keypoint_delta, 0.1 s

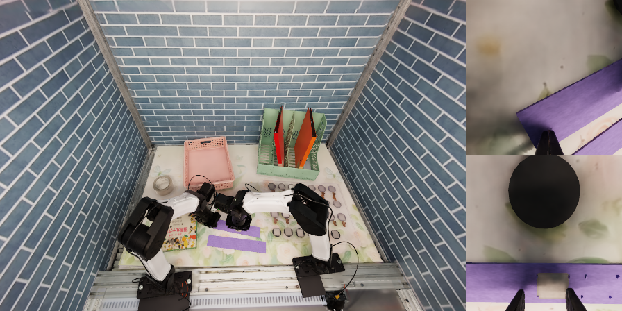R 29 868 331, -1 100 1, 98 1 -18, 35. L -76 876 344, 36 93 -7, 82 -35 -46, 0. Camera 891, 1 75 66, 100 -1 0

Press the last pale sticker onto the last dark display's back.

R502497500495500501504501499 L499505499493502498493501498
